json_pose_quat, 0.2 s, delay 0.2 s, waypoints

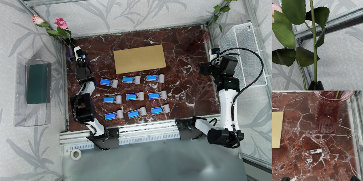R 360 -370 246, 66 1 -75, 0 -100 -1, 75. L 546 396 280, 88 34 33, 44 -85 -28, 3. Camera 108 72 1103, 16 -2 -99, -11 -99 0
{"right": {"position": [0.360, -0.370, 0.246], "rotation": [0.004, -0.936, 0.000, -0.352], "gripper": 0.075}, "left": {"position": [0.546, 0.396, 0.280], "rotation": [0.271, -0.580, -0.020, -0.768], "gripper": 0.003}}

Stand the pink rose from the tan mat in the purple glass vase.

{"right": {"position": [0.359, -0.359, 0.235], "rotation": [0.026, -0.931, -0.036, -0.361]}, "left": {"position": [0.544, 0.396, 0.283], "rotation": [0.270, -0.576, -0.023, -0.771], "gripper": 0.034}}
